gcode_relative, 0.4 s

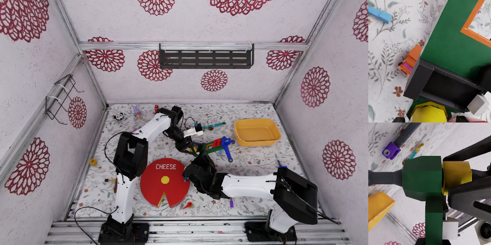R 295 -37 145, 95 -9 -29, 28 65 71, 12. L 333 15 118, -29 -65 -70, -91 -4 41, 43. Camera -129 61 885, 64 -1 -77, -1 -100 0

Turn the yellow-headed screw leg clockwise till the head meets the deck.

T1 G91 G1 X0.1 Y0.2 Z-0.7 A-0.3 B0.1 C0.0 S0.0
T2 G91 G1 X-0.6 Y-0.6 Z-0.7 A22.0 B24.2 C36.7 S43.8
